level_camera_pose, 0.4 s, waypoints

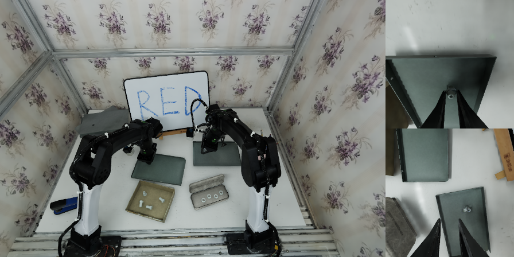R 52 759 523, -36 93 4, 15 2 99, 28. L -210 834 503, -5 100 -1, 16 2 99, 17. Camera 863, 0 76 65, 100 0 0
R513690381464593504515502599028 L447709376495600499516502599017

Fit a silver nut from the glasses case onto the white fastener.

L447708375492600498574507567011
